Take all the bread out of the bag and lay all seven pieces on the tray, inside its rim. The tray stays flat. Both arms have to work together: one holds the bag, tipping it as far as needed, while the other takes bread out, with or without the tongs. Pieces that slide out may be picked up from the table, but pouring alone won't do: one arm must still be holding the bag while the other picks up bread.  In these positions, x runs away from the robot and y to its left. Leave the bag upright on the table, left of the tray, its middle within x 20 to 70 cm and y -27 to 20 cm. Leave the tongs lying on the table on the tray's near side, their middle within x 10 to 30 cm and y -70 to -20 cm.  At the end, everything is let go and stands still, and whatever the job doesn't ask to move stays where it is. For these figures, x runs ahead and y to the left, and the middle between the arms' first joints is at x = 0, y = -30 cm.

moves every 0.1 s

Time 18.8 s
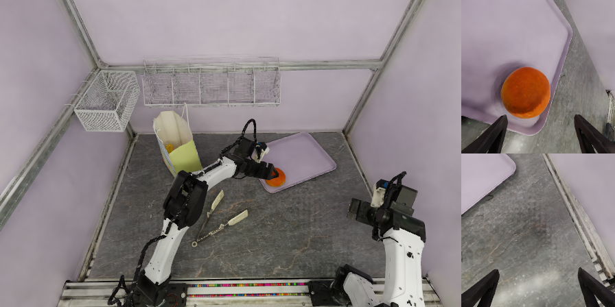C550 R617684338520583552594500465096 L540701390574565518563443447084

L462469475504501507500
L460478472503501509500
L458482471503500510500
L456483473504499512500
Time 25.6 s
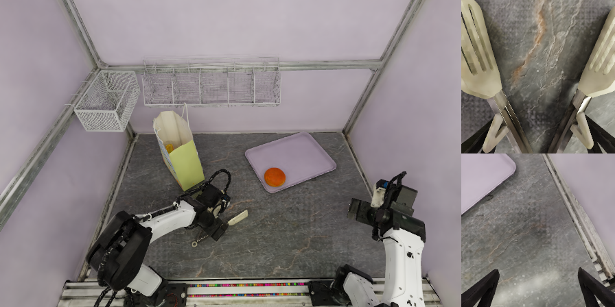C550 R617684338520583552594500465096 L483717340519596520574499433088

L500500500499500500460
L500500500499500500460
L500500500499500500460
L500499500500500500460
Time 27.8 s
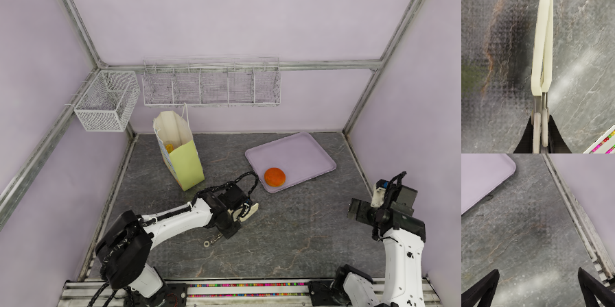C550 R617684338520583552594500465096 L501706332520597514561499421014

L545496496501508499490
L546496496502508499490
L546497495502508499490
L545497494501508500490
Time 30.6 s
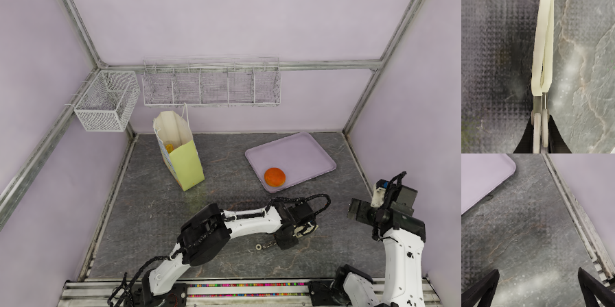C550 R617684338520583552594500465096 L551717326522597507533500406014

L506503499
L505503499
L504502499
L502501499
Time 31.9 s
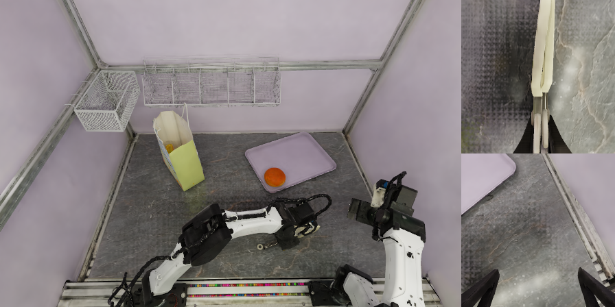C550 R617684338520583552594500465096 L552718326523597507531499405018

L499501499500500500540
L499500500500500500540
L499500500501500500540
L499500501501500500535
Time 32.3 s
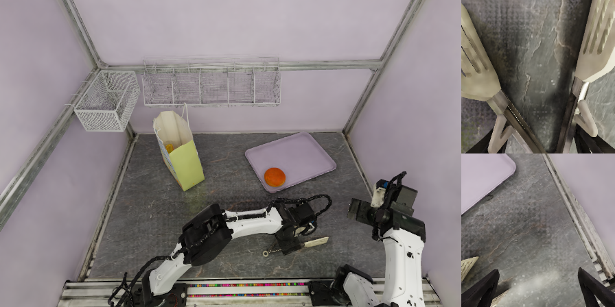C550 R617684338520583552594500465096 L552718326523597507531499405083

L499500501501500500517
hold
hold
hold
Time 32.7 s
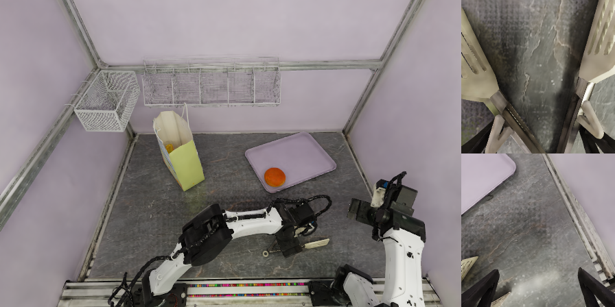C550 R617684338520583552594500465096 L552718325523597506531499405092

hold
L500498501
L500498501
L500498501
L493475500500498500500
L486453500
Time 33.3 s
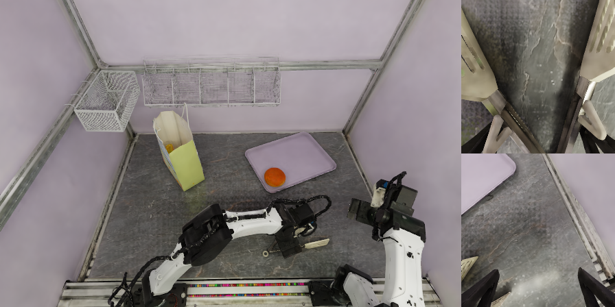C550 R617684338520583552594500465096 L551718325522597506531499405092

L475437505498490500500
L470424512497482498500
L467429518496476497500
L462443522494471499500
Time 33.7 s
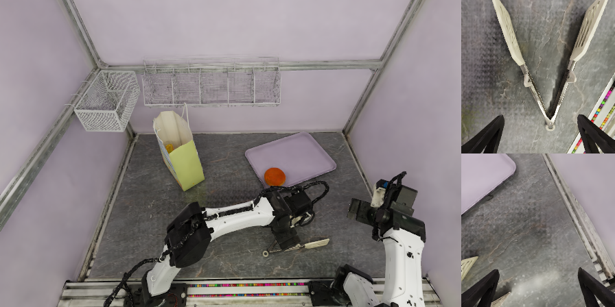C550 R617684338520583552594500465096 L545699328524597508543497410092

L459458521492469501500
L461466518492469501500
L463467517492469500500
L465465517493469498500
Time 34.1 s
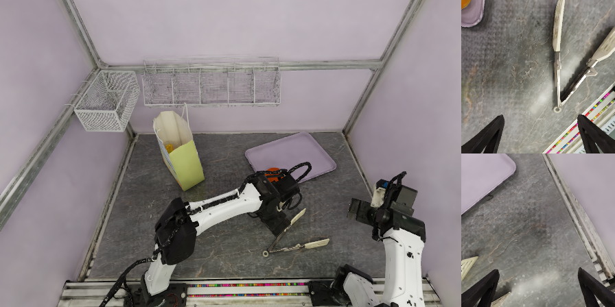C550 R617684338520583552594500465096 L533692334519598508567493426092

L467464518494469497500
L467465518494469497500
L468467517494469496500
L468469516494469496500
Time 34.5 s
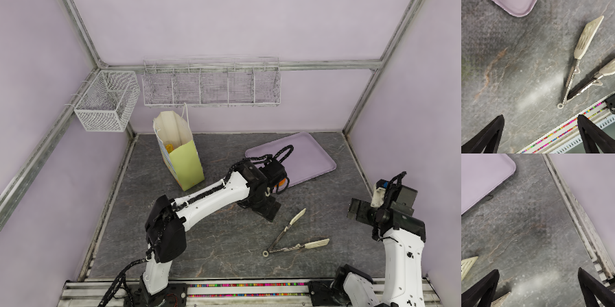C550 R617684338520583552594500465096 L524685341518598510585489448092

L468470516494469495500
L469469516494469495500
L470470516495469494500
L470471515495469494500
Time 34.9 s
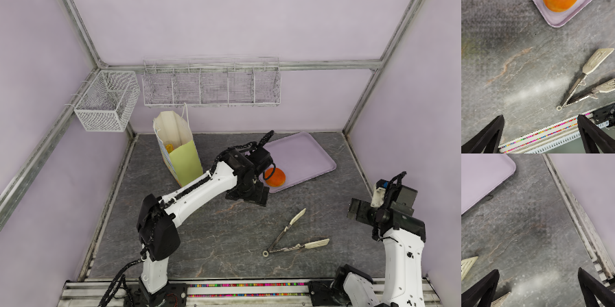C550 R617684338520583552594500465096 L515679348519598511596485475092

L469472514495470494500
L470472514495470494500
L470472514495470493500
L470473513495469493500
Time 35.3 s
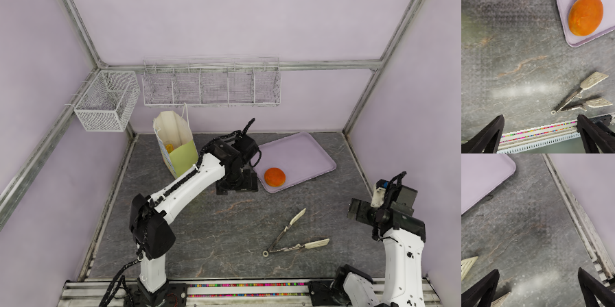C550 R617684338520583552594500465096 L506674353519597513598480503092

L470474513495469493500
L471474513496470492500
L471475513496470492500
L471475512496470491500
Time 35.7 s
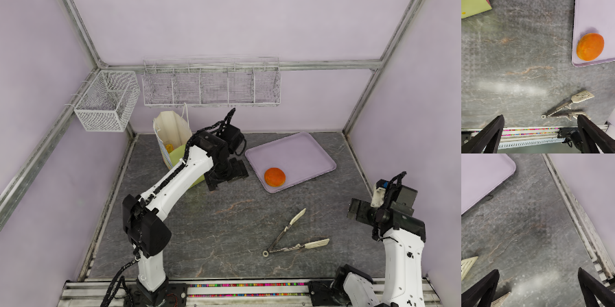C550 R617684338520583552594500465096 L498670359520597516592475532092

L472474512496470491500
L472475512496470490500
L472475511496471490500
L472477511495471489500
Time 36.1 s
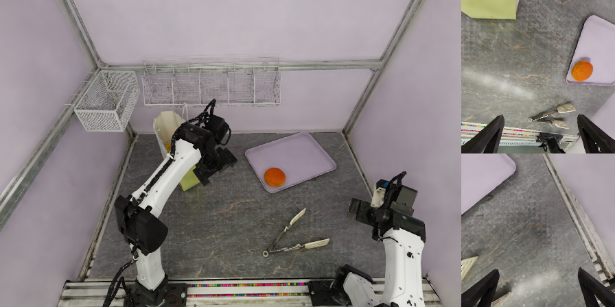C550 R617684338520583552594500465096 L489665365522595520577470556092

L473476511495471488500
L474477511495471488500
L474479510495472488500
L475482510494472487500
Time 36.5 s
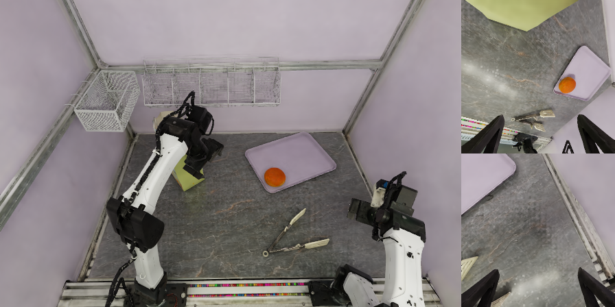C550 R617684338520583552594500465096 L481660371525594525555465576092

L475484510493473486500
L476484511493473485500
L477485512493473485500
L478488513491474484500
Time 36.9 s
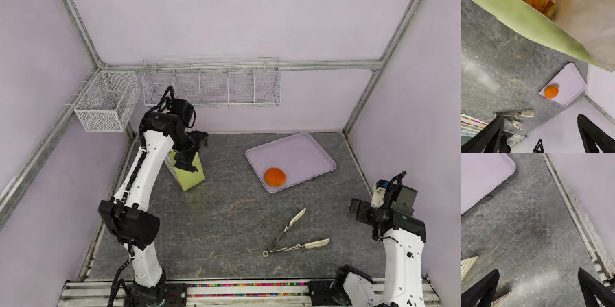C550 R617684338520583552594500465096 L472655375530591530529462588092

L487493508492481488500
L488496507492483488500
L490496504492485488500
L488494506493485488500
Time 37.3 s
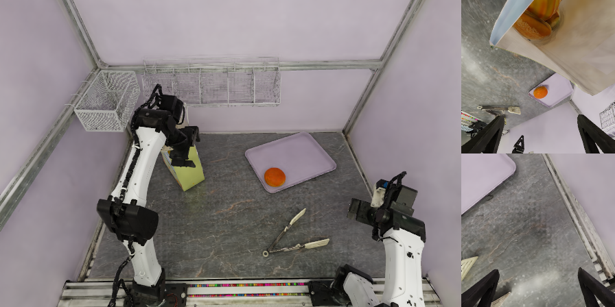C550 R617684338520583552594500465096 L467654378533589531511464593092

L490495505494488490500
L493497503494490491500
L495497502494491491500
L494496503494491492500
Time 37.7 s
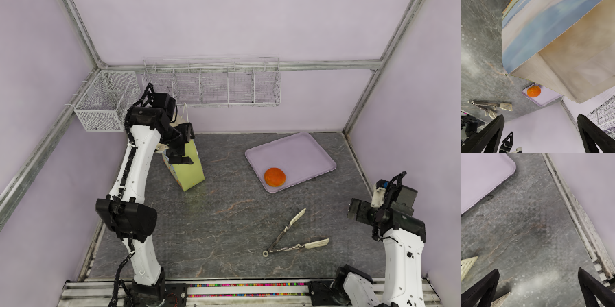C550 R617684338520583552594500465096 L465652380536588532500466594092

L493496503495491492500
L493497502495491492500
L494498501494491492500
L495498501495492493500
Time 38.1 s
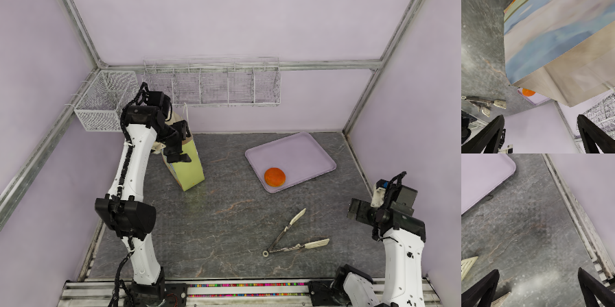C550 R617684338520583552594500465096 L462652382537587533491468594092

L497498501496495494500
L499499499496496495500
L500499499497497495500
L500500499497498496500
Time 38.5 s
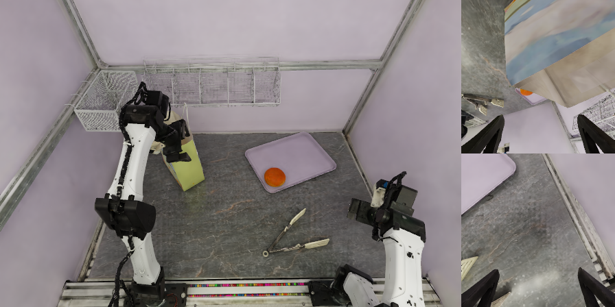C550 R617684338520583552594500465096 L462651382538586533489468594092

L500500499497498496500
L500500499497498496500
L500500499497498497500
L500500499498499498500
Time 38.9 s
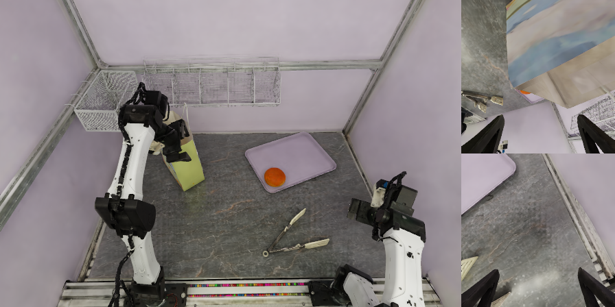C550 R617684338520583552594500465096 L462651382539586533486470595092

hold
hold
hold
hold
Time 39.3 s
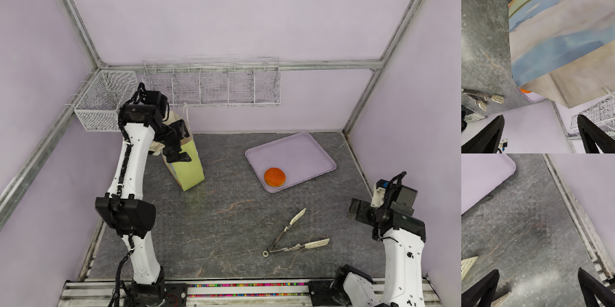C550 R617684338520583552594500465096 L462651382540586532486472595092

hold
hold
L493498504498495496460
L486495509496489491460
L481494512495484487470
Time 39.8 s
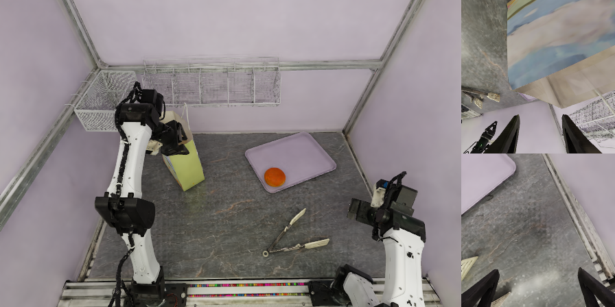C550 R617684338520583552594500465096 L459650384542584534479473594051

L481495511493483486492
L492505508490486485495
L502514508489490484500
L510522504488495485500
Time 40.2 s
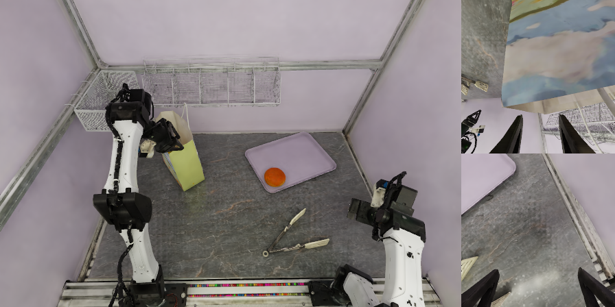C550 R617684338520583552594500465096 L454651387548581533462485591045

L513525504489497487500
L512522505492499490500
L510518505494499492500
L508511504497500494500
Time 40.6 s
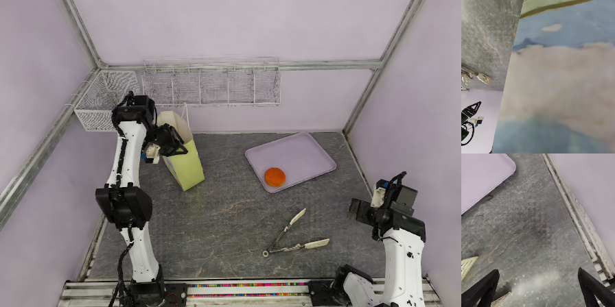C550 R617684338520583552594500465096 L457658387554580527459497591045

L507510503497500495500
L507511502497500495500
L507513502496500495500
L507514501496500495500
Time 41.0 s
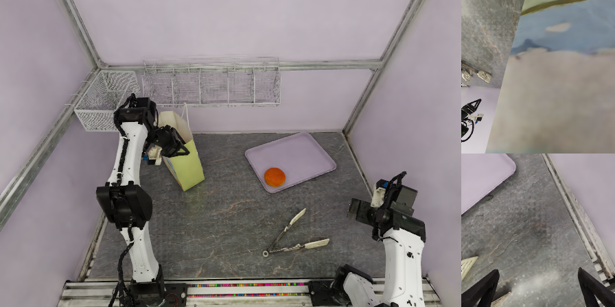C550 R617684338520583552594500465096 L458660388557578526459500591045

L507513502496500496500
L507511501496501496500
L506508501497501497500
L505506500498501497500
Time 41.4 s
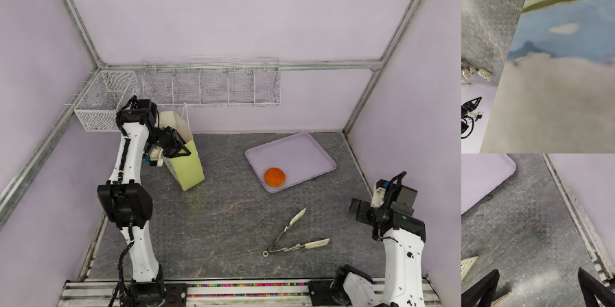C550 R617684338520583552594500465096 L459661388559577524459503591045

L504506500
L504506500
L503506500
L503506500
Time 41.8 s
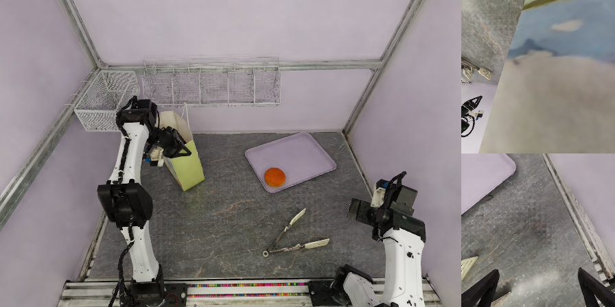C550 R617684338520583552594500465096 L459661388560576524459504591045

L502506500
L501506500
L499506501
L498506501
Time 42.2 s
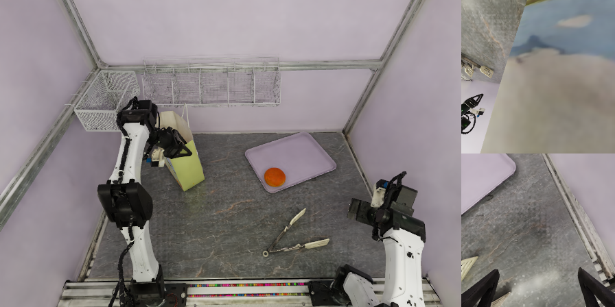C550 R617684338520583552594500465096 L460661388561576523459505591045

L498505501
L498505501
L498504501
L498503501
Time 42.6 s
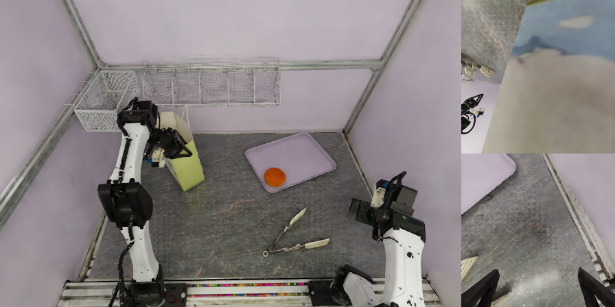C550 R617684338520583552594500465096 L460662388562576522459506591045

L498502501
L498502501
L497501502
L498501501
L498501501
L498501501
L498501501
L498501501
L499501501
L499501501
L498501501
L498501501501500502460
L498501501501500502460
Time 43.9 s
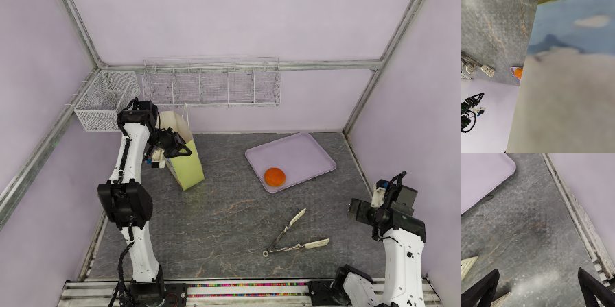C550 R617684338520583552594500465096 L460662388561576523459506591014

L498502503502500502475
L499503501
L499503501
L499503501
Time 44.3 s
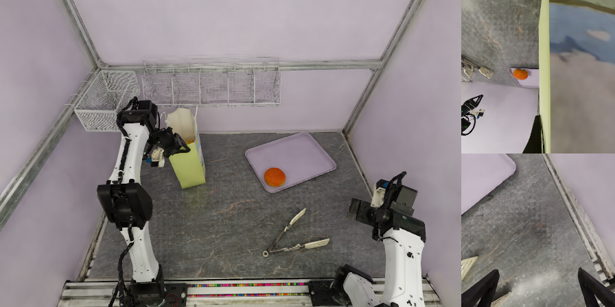C550 R617684338520583552594500465096 L460662388561576523460504591002

L500503501
L500503501
L500503501
L499503501
L499503501
L499503501
L499503501
L499503501
L499503501
L500503501
L500503501
L499503501
L499503501
L499503486
L500503471
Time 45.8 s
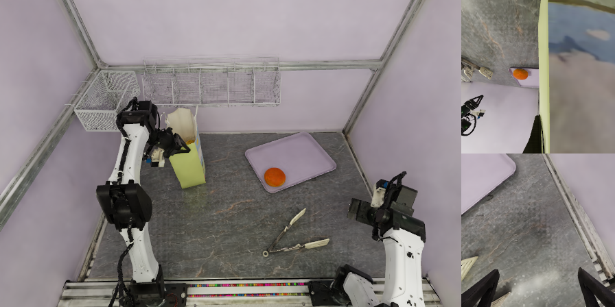C550 R617684338520583552594500465096 L460662387561575525460502592002

L500503466
L501503459495499501499
L500503450492499500499
L500503449490498500499
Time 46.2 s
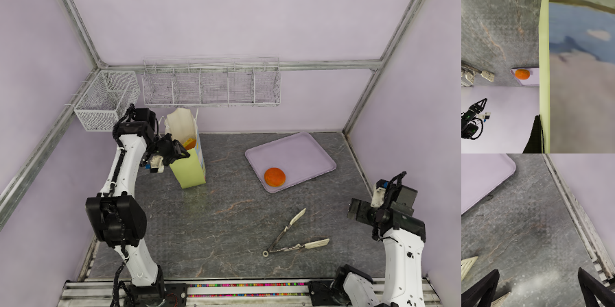C550 R617684338520583552594500465096 L461662380561573530462493592002

L503490451493503501499
L506476456497507501499
L509466458502512502499
L512456458508515502499
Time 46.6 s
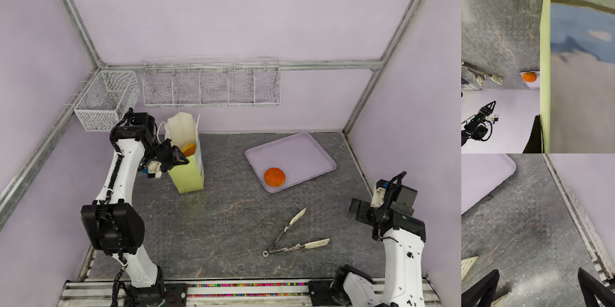C550 R617684338520583552594500465096 L461662373560576525467494594002

L513450461513518501499
L516445465519521499499
L518445471524523497499
L518448473526524495499
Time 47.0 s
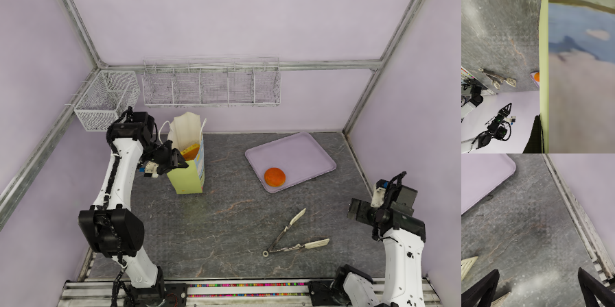C550 R617684338520583552594500465096 L462657366559578520483487598002

L517454477522519494499
L516457482517514493499
L515460485514509492499
L514461487512506492499
